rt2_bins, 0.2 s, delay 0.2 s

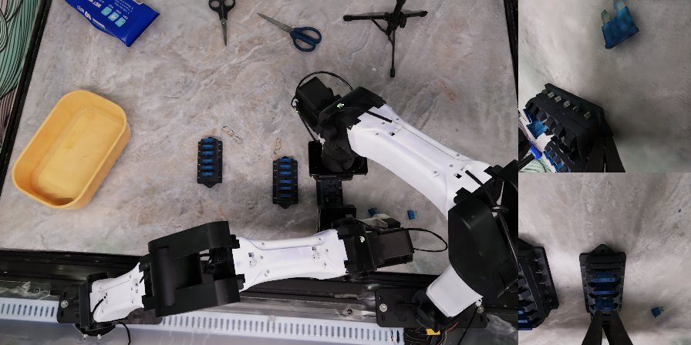R 249 -124 62, -2 -5 -100, 1 -100 5, 6. L 182 -120 17, 61 3 -80, -80 0 -61, 0. Camera -2 -5 845, 31 3 -95, 1 -100 -3

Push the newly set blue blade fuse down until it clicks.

0 123 124 117 124 136 128 241 128 128 128 128 128 128 255
